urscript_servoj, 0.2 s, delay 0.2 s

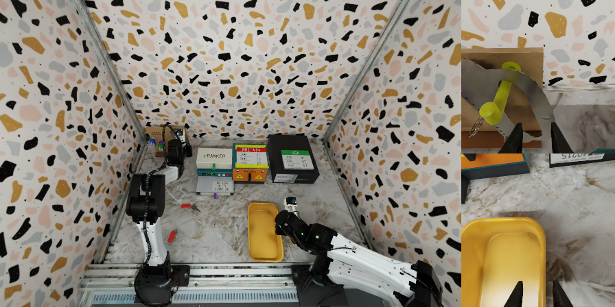R joints 53 51 30 -38 26 50, 191 -172 101, 63 10 -77, -3 -99 -15, 30. L joints -3 117 72 27 -2 -1, 585 283 151, 95 -1 -31, -1 -100 0, 28. Camera -100 59 905, 63 -2 -78, -1 -100 2
servoj([0.9210, 0.8919, 0.5198, -0.6586, 0.4548, 0.8801]) # right
rq_move(174) # right
servoj([-0.0528, 2.0440, 1.2496, 0.4787, -0.0351, -0.0110]) # left
rq_move(178) # left

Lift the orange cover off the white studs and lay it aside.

servoj([0.9395, 1.1718, 0.5305, -0.2643, 0.6347, 0.7928]) # right
rq_move(175) # right
servoj([-0.0528, 2.0440, 1.2495, 0.4862, -0.0351, -0.0107]) # left
rq_move(181) # left
